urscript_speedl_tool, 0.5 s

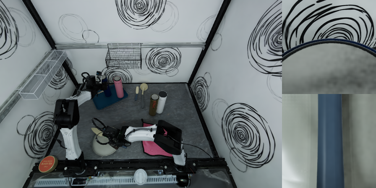R -171 823 279, -36 91 21, 48 -1 88, 21. L -313 715 734, 22 42 88, 97 0 -24, 64. Camera 881, 0 76 65, 100 0 0

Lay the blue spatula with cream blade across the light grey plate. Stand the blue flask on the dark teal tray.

speedl(in_tool([-0.013, -0.006, 0.028, 0.01, -0.01, -0.01]), a=5) # right
rq_move(255) # right
speedl(in_tool([0.000, 0.000, 0.001, 0.00, 0.00, -0.01]), a=5) # left
rq_move(190) # left
